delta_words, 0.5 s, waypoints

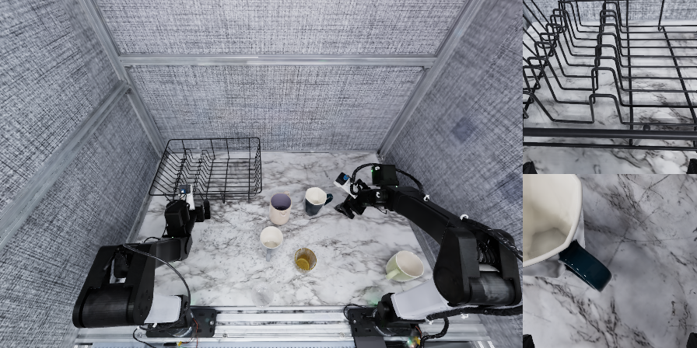R 316 682 442, -37 80 48, 64 -16 75, 95. L -263 694 438, -8 42 90, 100 3 7, 95. Camera 795, 0 77 64, 100 0 0

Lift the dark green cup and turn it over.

R left 36 up 21 near 12 tipnear 12 ccw 24 tipright 6 L right 0
